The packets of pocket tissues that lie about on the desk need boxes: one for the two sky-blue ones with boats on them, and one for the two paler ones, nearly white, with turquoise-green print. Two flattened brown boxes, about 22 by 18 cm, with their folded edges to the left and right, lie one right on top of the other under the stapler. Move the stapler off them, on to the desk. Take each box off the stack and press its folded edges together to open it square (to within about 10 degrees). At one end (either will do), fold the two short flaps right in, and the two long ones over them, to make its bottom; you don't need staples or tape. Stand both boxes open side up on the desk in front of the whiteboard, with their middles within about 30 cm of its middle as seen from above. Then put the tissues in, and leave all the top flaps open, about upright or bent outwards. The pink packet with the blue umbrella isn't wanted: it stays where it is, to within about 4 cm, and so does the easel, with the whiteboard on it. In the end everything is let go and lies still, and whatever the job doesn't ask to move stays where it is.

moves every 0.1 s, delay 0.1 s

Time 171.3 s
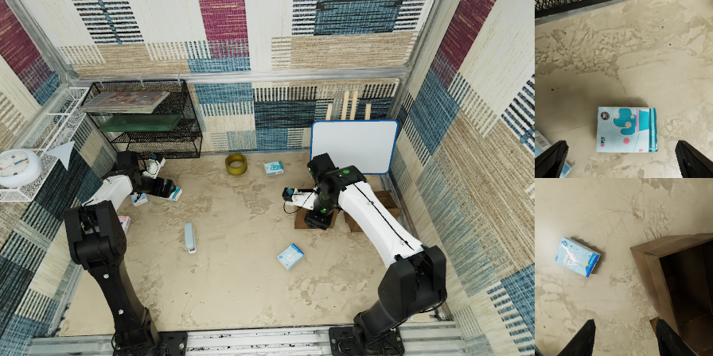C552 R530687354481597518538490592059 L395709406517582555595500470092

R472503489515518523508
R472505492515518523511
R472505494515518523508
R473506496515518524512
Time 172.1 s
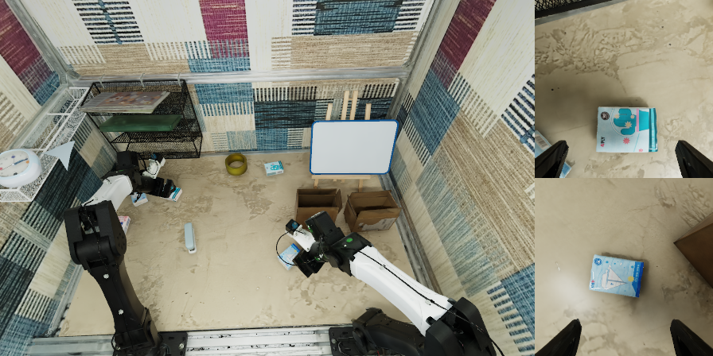C552 R523705335466588534567497574085 L395709406517582555595500470092

R480494506514511517500
R484490508513509514500
R484487514512507512500
R484486518512505511500
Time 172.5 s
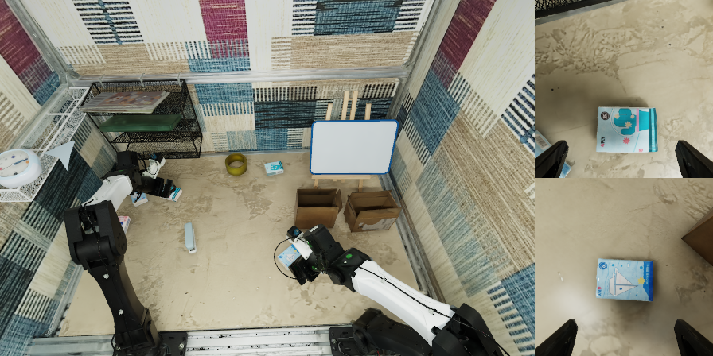C552 R521710333463584541574500567091 L395709406517582555595500470092

R484488517511503510500
R485490515511502508500
R485491514510501508500
R485491513510501508500
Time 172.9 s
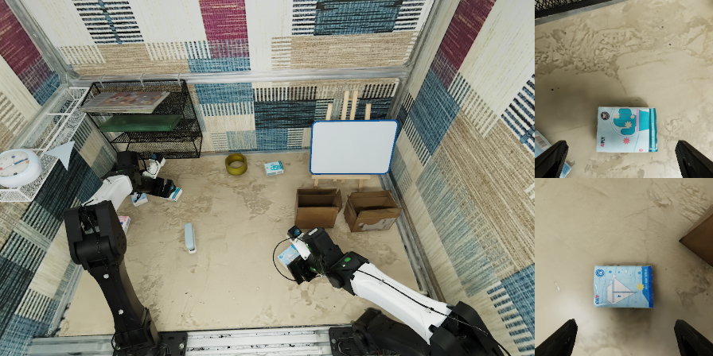C552 R520712334462581544576501564091 L395709406517582555595500470092

R485491513509501507500
R486489513509500507500
R486486513509500507500
R487485513509500507500
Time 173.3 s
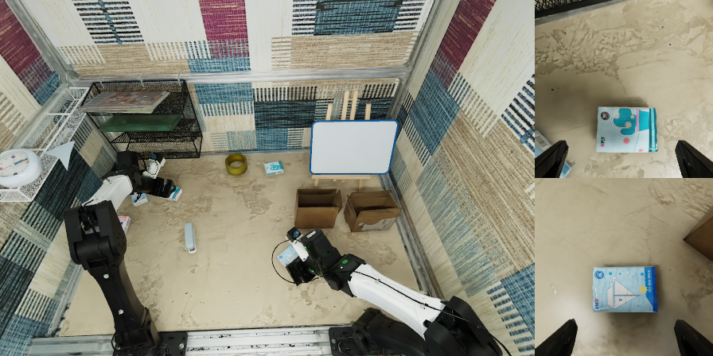C552 R519714334462581545577501564091 L395709406517582555595500470092

R488484512509500506500
R488485511509499506500
R489485511508499506500
R489485510508499506500
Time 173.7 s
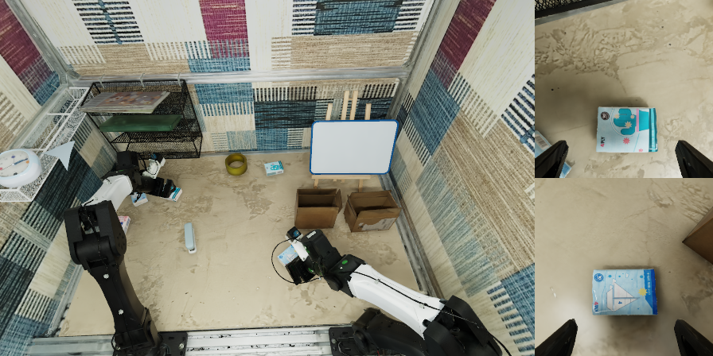C552 R519714335461580546577501563091 L395709406517582555595500470092

R490485510508499505500
R492487508506499504500
R495490506505500503500
R497493504503500502500
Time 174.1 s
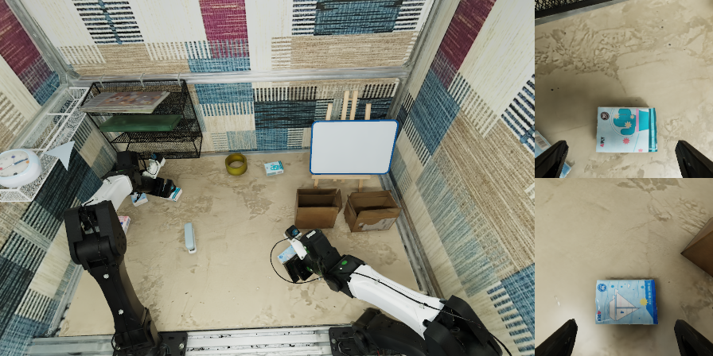C552 R517712336458576549577501564091 L395709406518582555595500470092

R498495502
hold
hold
hold
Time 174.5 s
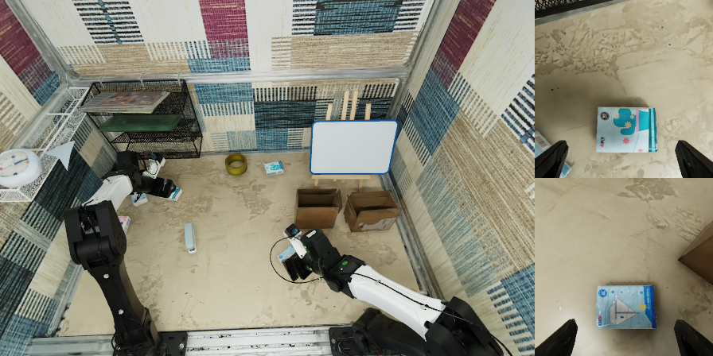C552 R516710337457574551577501564091 L395709406518582555595500470092

R499506501 L502510501
R498512503 L503520502
R497518504500499500500 L504530503
R498525504 L504538501
R497524504 L505536500
R496521507500498500500 L505530502
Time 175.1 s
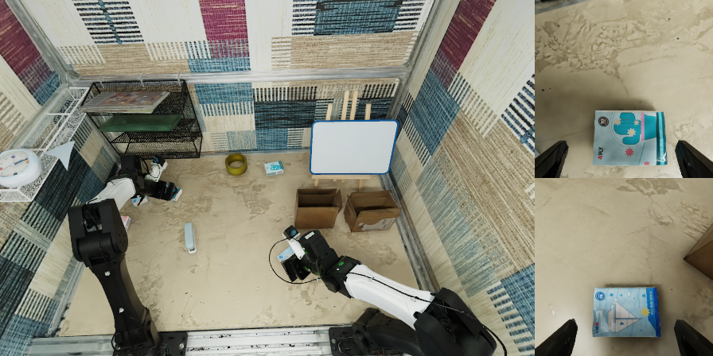C552 R515715338458575551577500564091 L395716407518582555595499470092

R496519508 L503519503501499500460
R496519507 L502513502502499500460
R497516504500499501460 L502510500501499500460
R499512502500499501460 L502510497500499500460
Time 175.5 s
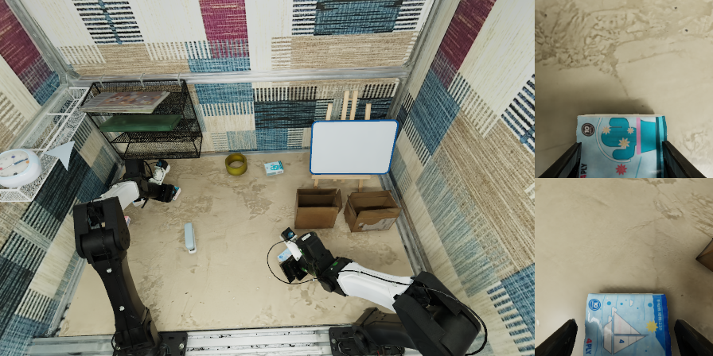C552 R514721340458575550576499565082 L395721408518581556595500470063

R499506501500499501460 L502509496499499500460
R501506500499499500460 L503510496498499500460
R502506499499499500460 L505495491
R502507498499499500460 L507481486
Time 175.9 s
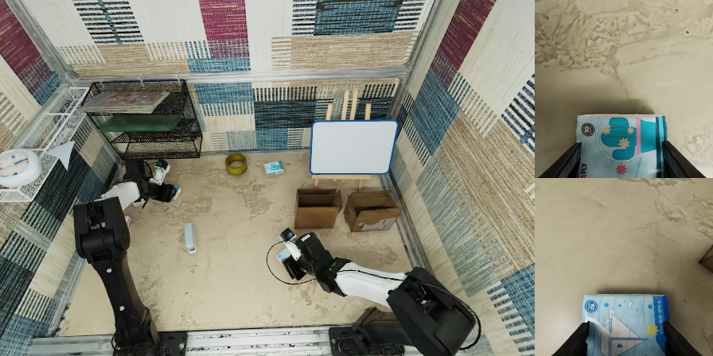C552 R513722340457574552576499565063 L395721409518580557595500470063

R502507498 L508473483
R506492496498500499490 L515474482499498500490
R510477494497500499490 L520476486500497501490
R513464491497501498490 L524482489501496501490
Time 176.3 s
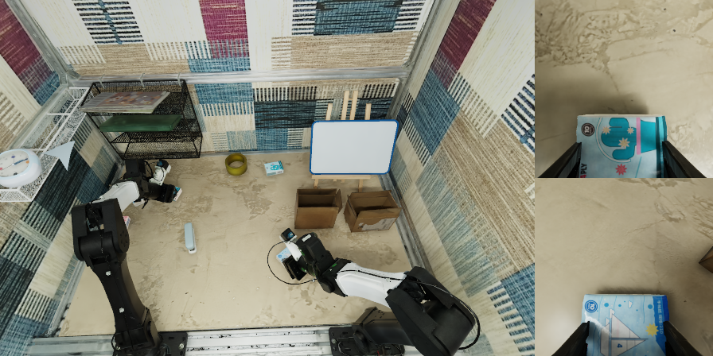C552 R514721340456574551576500565063 L398718405519582555595498470063

R509466495 L517486493501496502490
R513468499495503497490 L515488494502495502490
R521473502490506495490 L514486496503494502490
R526468504488508494490 L518484496504494502490
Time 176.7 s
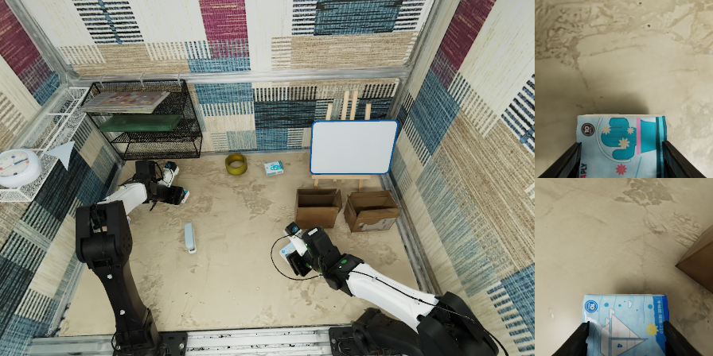C552 R517711340457574552578500563063 L406719402519583552596497471063

R520471502491506496490 L515481499505495502490
R520472499491505496490 L515481500505495502490
R523474497489506495490 L514482500506494502490
R527466501488508495490 L518483498505493503490
